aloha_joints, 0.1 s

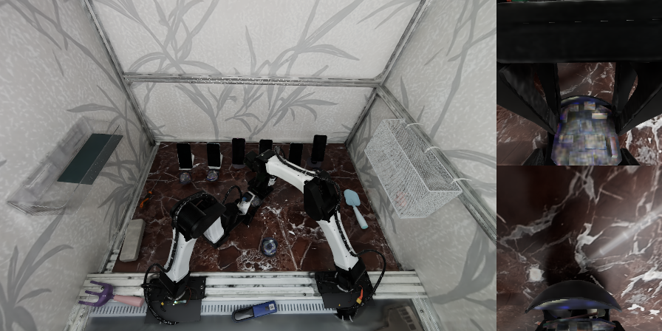R joints 38 136 117 -73 -10 83, 342 -6 41, -13 11 -98, -71 -70 1, 43. L joints -41 119 27 74 1 1, 320 19 28, 70 -64 -31, -68 -73 -1, 57. Camera -122 76 854, 63 -5 -78, -4 -100 3
[-0.709, 2.073, 0.469, 1.295, 0.026, 0.018, 0.60, 0.655, 2.367, 2.045, -1.280, -0.166, 1.447, 0.45]

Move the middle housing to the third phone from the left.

[-0.709, 2.073, 0.469, 1.295, 0.026, 0.018, 0.55, 0.651, 2.349, 2.001, -1.231, -0.173, 1.478, 0.39]
